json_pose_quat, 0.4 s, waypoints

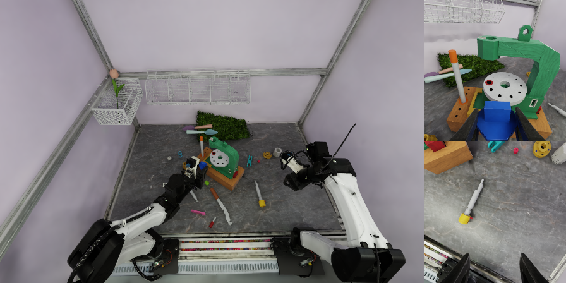R 222 -284 200, 30 18 -94, 50 -87 -1, 53. L 300 97 199, 82 -55 -14, -55 -83 7, 37. Camera -113 59 888, 63 -1 -78, -2 -100 0
{"right": {"position": [0.222, -0.284, 0.200], "rotation": [0.048, -0.951, -0.255, -0.168], "gripper": 0.053}, "left": {"position": [0.300, 0.097, 0.199], "rotation": [0.212, 0.728, -0.195, 0.622], "gripper": 0.037}}

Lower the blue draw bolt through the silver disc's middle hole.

{"right": {"gripper": 0.052}, "left": {"position": [0.297, 0.082, 0.231], "rotation": [0.228, 0.663, -0.210, 0.681], "gripper": 0.031}}
